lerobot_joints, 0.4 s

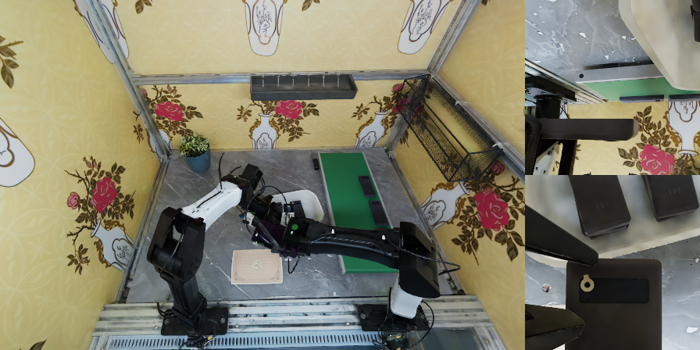R joints 67 105 82 -57 28 69, 215 10 128, 49 -5 -87, -7 -100 2, 47. L joints -26 102 75 -51 49 -107, 265 30 156, -21 -73 -65, 96 -28 0, 19. Camera -119 85 871, 64 0 -77, -2 -100 -2
{"right_j1.pos": 67.3, "right_j2.pos": 105.1, "right_j3.pos": 81.8, "right_j4.pos": -57.4, "right_j5.pos": 27.9, "right_j6.pos": 68.8, "right_grip.pos": 50, "left_j1.pos": -26.1, "left_j2.pos": 102.0, "left_j3.pos": 75.0, "left_j4.pos": -50.6, "left_j5.pos": 48.9, "left_j6.pos": -106.5, "left_grip.pos": 21}

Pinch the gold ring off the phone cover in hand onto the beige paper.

{"right_j1.pos": 67.3, "right_j2.pos": 105.1, "right_j3.pos": 81.8, "right_j4.pos": -57.4, "right_j5.pos": 27.9, "right_j6.pos": 68.8, "right_grip.pos": 4, "left_j1.pos": -26.3, "left_j2.pos": 102.9, "left_j3.pos": 75.0, "left_j4.pos": -49.8, "left_j5.pos": 49.2, "left_j6.pos": -107.0, "left_grip.pos": 22}
